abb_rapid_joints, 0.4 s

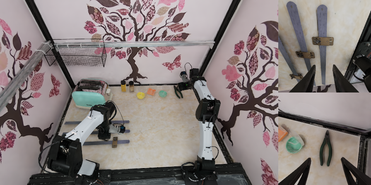R joints -6 145 138 -50 -12 -19, 615 -336 103, 55 16 -82, 28 -96 0, 73. L joints -18 81 59 -73 1 72, 195 239 101, -9 1 -100, -100 -2 9, 40. Camera -147 64 889, 67 -3 -74, -3 -100 2
T_ROB_R: MoveAbsJ [-5.9,144.6,137.6,-50.3,-12.3,-19.0], vmax, fine, tool0;
T_ROB_R: g_MoveTo 73.4;
T_ROB_L: MoveAbsJ [-17.6,81.3,59.2,-73.5,1.4,71.5], vmax, fine, tool0;
T_ROB_L: g_MoveTo 39.8;

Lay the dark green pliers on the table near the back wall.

T_ROB_R: MoveAbsJ [-5.9,145.8,138.8,-50.9,-12.4,-19.1], vmax, fine, tool0;
T_ROB_R: g_MoveTo 73.8;
T_ROB_L: g_MoveTo 39.7;
